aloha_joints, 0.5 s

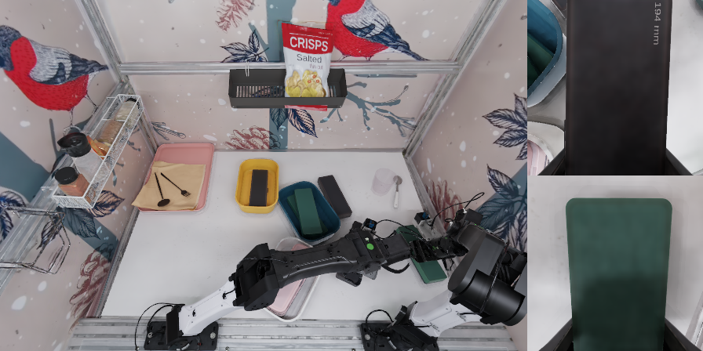R joints -38 90 47 -36 -12 -47, 245 -450 32, 27 6 -96, 17 -99 -1, 68. L joints -76 140 134 -68 -20 -45, 191 -197 108, 39 -16 -91, -45 -89 -3, 69. Camera -120 63 881, 64 2 -77, 1 -100 -1
[-1.318, 2.445, 2.339, -1.186, -0.348, -0.794, 0.74, -0.666, 1.566, 0.816, -0.630, -0.209, -0.821, 0.74]

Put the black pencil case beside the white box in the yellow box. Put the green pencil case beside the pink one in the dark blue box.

[-1.031, 2.093, 1.975, -1.042, -0.331, -0.680, 0.66, -0.162, 1.417, 1.040, -0.924, -0.084, -0.362, 0.67]
